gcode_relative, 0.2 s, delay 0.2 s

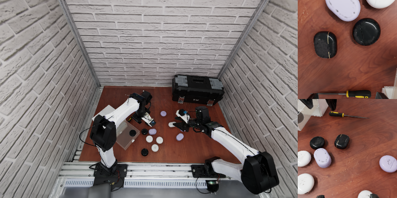R 268 -111 157, 35 79 -51, 91 -41 -1, 44. L 300 116 128, 8 -7 -99, -75 66 -10, 57. Camera -121 81 877, 63 -1 -78, 0 -100 2

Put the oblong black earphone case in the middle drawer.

T2 G91 G1 X5.4 Y-8.0 Z-8.5 A0.6 B0.5 C-0.3 S55.9
